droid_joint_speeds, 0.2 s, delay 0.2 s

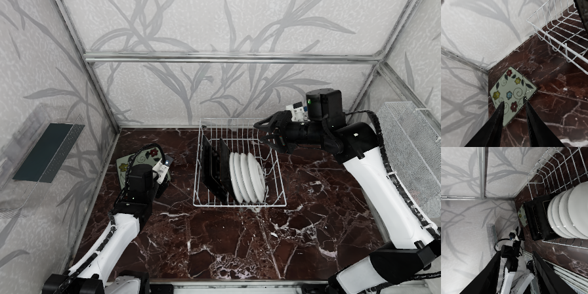R joints 26 90 109 -52 -26 69, 345 -58 397, 49 73 -49, -21 -44 -87, 47. L joints -6 64 35 0 -8 33, 359 287 172, 87 4 -49, -26 -80 -53, 34. Camera -117 65 882, 64 -1 -77, 0 -100 1

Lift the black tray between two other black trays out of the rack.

[0.00, 0.00, 0.00, 0.00, 0.00, 0.00, 0.51, -0.02, 0.24, 0.51, -0.40, 0.35, -0.55, 0.64]
